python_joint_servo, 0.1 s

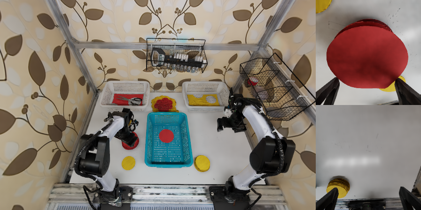R joints -6 97 85 -78 0 -1, 300 -332 151, -1 0 -100, -7 -100 0, 93. L joints -9 97 66 -63 -2 21, 275 261 64, -6 3 -100, -52 -85 0, 86. Camera -99 76 900, 62 -1 -79, -1 -100 0
right.servo_j([-0.099, 1.697, 1.489, -1.369, 0.003, -0.019])
right.gripper.move(0.093)
left.servo_j([-0.164, 1.696, 1.144, -1.091, -0.029, 0.374])
left.gripper.move(0.086)

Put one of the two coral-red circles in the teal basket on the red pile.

left.servo_j([-0.162, 1.688, 1.121, -1.064, -0.025, 0.377])
left.gripper.move(0.083)
